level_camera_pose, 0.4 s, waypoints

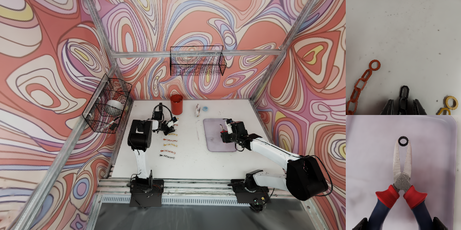R 341 803 454, -8 80 59, 99 0 14, 66. L -31 866 554, 65 71 27, 39 -1 -92, 22. Camera 880, -3 78 63, 100 4 0
R585701364492580559599500514066 L492717388565571527539499408022

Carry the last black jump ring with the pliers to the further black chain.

R572699367475582552589499545060 L492716388565571527539499408021
